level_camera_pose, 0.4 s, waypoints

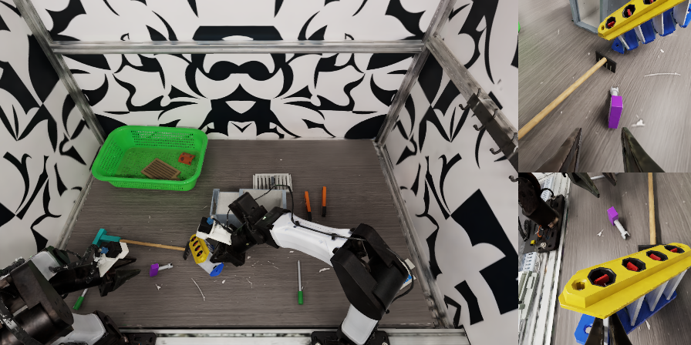R -114 774 306, -73 66 -20, 2 32 95, 4. L -345 814 297, 72 54 43, 52 -2 -85, 35. Camera 884, 1 79 62, 100 -1 0
R472693327427566480502532595004 L414703324572554543552498415035

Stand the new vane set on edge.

R473689323450586490525525593000 L403706318554577534568484429036
